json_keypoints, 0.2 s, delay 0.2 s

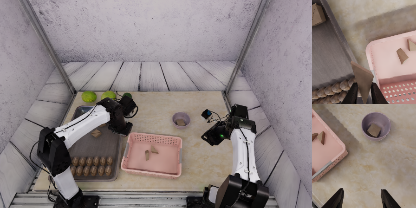R 266 -312 190, 43 37 -82, 64 -77 -1, 55. L 292 103 150, 13 -2 -99, -34 -94 -3, 17. Camera -166 -79 887, 67 2 -74, 1 -100 -2
{"right": {"points": [214.3, -356.0, 289.1, 242.3, -283.3, 190.6, 290.1, -340.6, 190.2]}, "left": {"points": [276.4, 105.3, 269.3, 286.0, 85.7, 149.9, 298.9, 120.8, 151.0]}}

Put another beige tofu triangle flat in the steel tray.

{"right": {"points": [214.3, -355.8, 289.3, 242.1, -282.8, 190.8, 290.4, -340.8, 190.3]}, "left": {"points": [305.2, 248.2, 274.5, 303.3, 215.3, 157.8, 328.8, 239.4, 155.9]}}
